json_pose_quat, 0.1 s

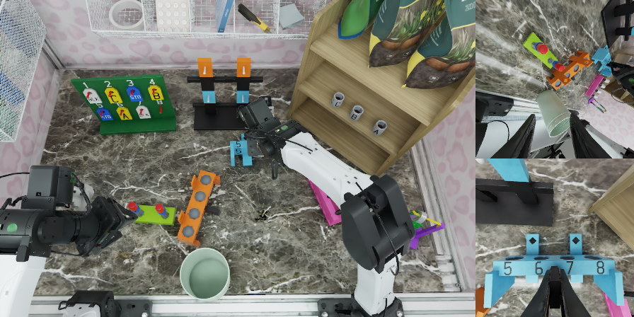R 427 -81 84, 46 1 -89, 4 -100 1, 13. L 173 231 205, 21 -41 -88, 60 -66 45, 46. Camera 21 -1 896, 40 -1 -91, 0 -100 1
{"right": {"position": [0.427, -0.081, 0.084], "rotation": [0.002, 0.971, 0.021, 0.237], "gripper": 0.013}, "left": {"position": [0.173, 0.231, 0.205], "rotation": [0.238, 0.910, 0.337, 0.029], "gripper": 0.046}}

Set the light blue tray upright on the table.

{"right": {"position": [0.426, -0.067, 0.130], "rotation": [-0.005, 0.948, 0.057, 0.312], "gripper": 0.000}, "left": {"position": [0.198, 0.198, 0.230], "rotation": [0.301, 0.942, 0.145, 0.007]}}
